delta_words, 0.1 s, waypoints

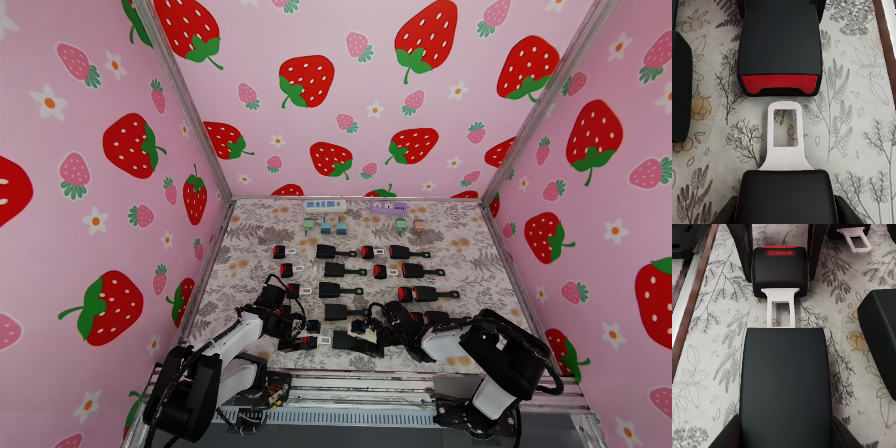R 45 880 251, -84 54 6, 7 1 100, 47. L -95 881 257, 66 75 -4, -7 1 -100, 53. Camera 903, -1 78 63, 100 1 0

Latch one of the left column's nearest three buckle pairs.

R down 1 cw 1 tipright 1 close 11 L right 1 down 1 away 3 tipaway 0 close 12
